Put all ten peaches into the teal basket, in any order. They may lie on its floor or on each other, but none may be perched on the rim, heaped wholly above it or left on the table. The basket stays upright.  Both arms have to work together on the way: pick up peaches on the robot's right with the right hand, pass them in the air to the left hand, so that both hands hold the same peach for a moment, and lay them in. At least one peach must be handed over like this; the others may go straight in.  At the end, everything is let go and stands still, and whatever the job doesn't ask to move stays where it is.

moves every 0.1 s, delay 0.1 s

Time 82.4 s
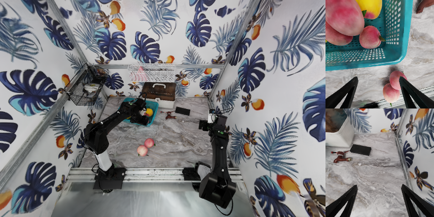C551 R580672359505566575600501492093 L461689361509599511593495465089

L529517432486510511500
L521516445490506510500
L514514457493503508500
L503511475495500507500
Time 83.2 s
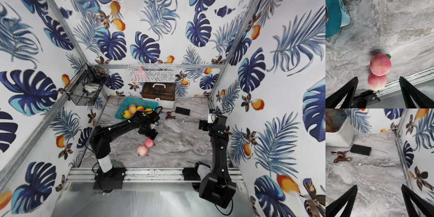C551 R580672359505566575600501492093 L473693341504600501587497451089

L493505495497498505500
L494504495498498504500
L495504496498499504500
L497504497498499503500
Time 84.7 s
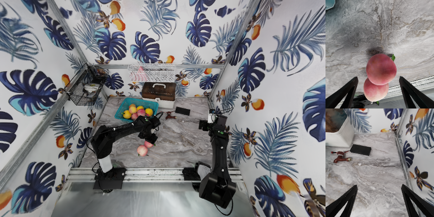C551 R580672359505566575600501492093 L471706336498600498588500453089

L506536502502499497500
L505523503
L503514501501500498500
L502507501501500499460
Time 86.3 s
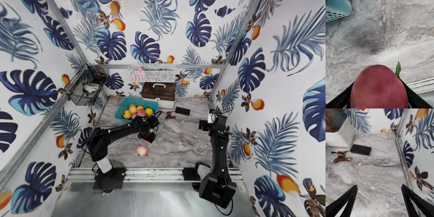C551 R580672359505566575600501492093 L468693342504599515592502461071

L457448577544476483490
L453462573540478485490
L454466568538480487490
L463471554527486490490
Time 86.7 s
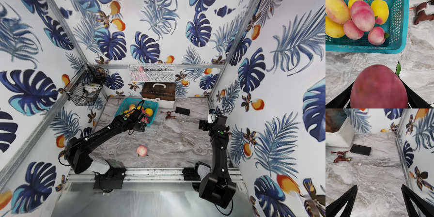C551 R580672359505566575600501492093 L451684361506587549599500488071

L471474541519491494490
L486478527512497496490
L496483516509501497490
L503484510508502498490
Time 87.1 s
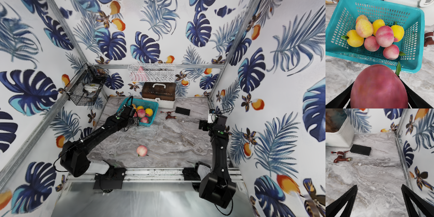C551 R580672359505566575600501492093 L442681368503582557600498497071

L505485509508502497490
L505485509507502497490
L504485509507502497490
L504486507506502497490
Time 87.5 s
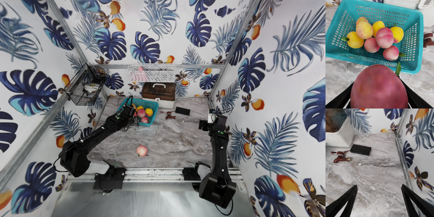C551 R580672359505566575600501492093 L443681369504581559600498496071

L503488505505501498490
L502491503504501498490
L501496502
hold
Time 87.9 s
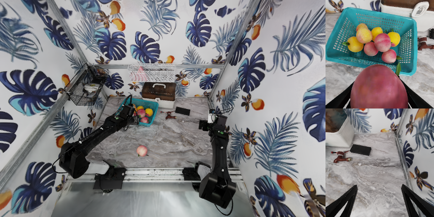C551 R580672359505566575600501492093 L443677371506577563600496495071

hold
L500503499
L499503498
L499503499
L499502499
L499503499
L500502499
L500502499
L500502499
L500502499
L500502499
hold
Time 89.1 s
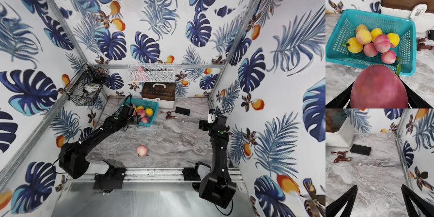C551 R580672359505566575600501492093 L443677371507577563600496494071

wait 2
L490501492486507504490
L480500485472515508490
L466487501462520509490
L460478515457524508490
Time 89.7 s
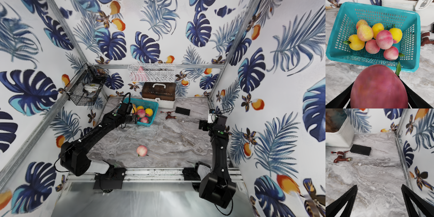C551 R580672359505566575600501492093 L437674373507587549599499489071

L459498538465521507490
L462523549472518506490
L476556539484512503490
L488571535494506500490
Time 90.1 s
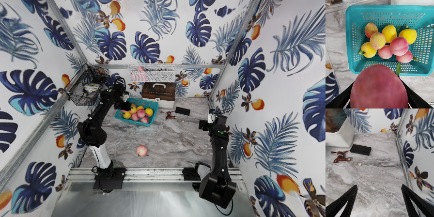C551 R580672359505566575600501492093 L423676395505596527597502477071

L498571513497504499490
L503561511500502498490
L505548508500502498490
L504540504498501499490
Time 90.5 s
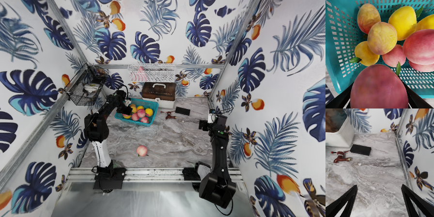C551 R580672359505566575600501492093 L421696394505598521597501475071

L504527503
L503520500497501499490
L503514498496501499514
L503511496496501499513
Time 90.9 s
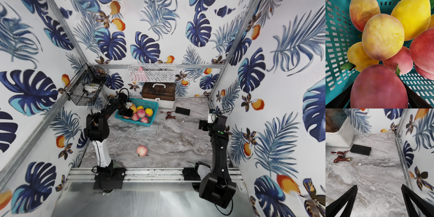C551 R580672359505566575600501492093 L421701395505598521597501475072

L502509492494501499512
L502506489493501500500
L501491486492499500500
L500476484492497500500
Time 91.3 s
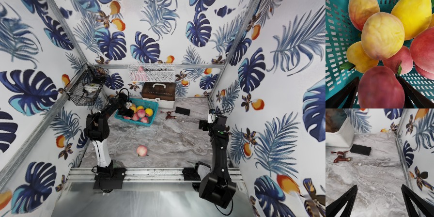C551 R580672359505566575600501492093 L421701394505598520597500475083

L510464473495490499500
L519461459496484499500
L530472438494476498500
L538482427494471498500
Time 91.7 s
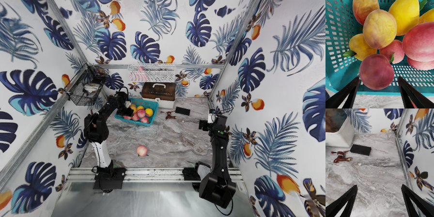C551 R580672359505566575600501492093 L424693388504598517598499483083

L537495422491468498505
L534504422490466499505
L532506424490464500500
L532506424490464501500
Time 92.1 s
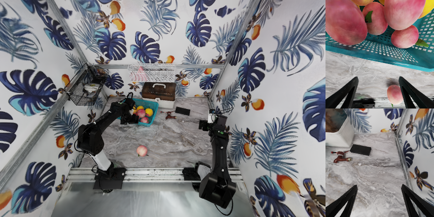C551 R580672359505566575600501492093 L441691361503599511600496509087

L532504425490464501500
L531504425490464501500
L529504427491468502505
L528504428491472502505
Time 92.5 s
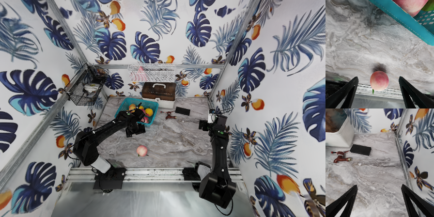C551 R580672359505566575600501492093 L455692338502600505594496533089

L521503441493482502500
L513503453495491503500
L502501472496494503500
L495500485497495503500
